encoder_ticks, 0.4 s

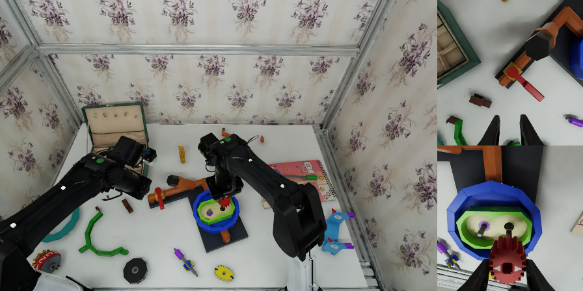R joints 34 112 100 -79 0 15, 297 -91 129, -1 0 -100, 35 -94 0, 39. L joints -25 86 73 -56 -1 3, 310 165 157, 34 -14 -93, -45 -89 -3, 21. Camera -113 -62 867, 65 -1 -76, 0 -100 2
2438,3326,3189,1147,2045,2219,39,1768,3025,2878,1415,2040,2079,21

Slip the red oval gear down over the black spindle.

2435,3327,3154,1183,2046,2215,0,1768,3025,2878,1415,2040,2079,21
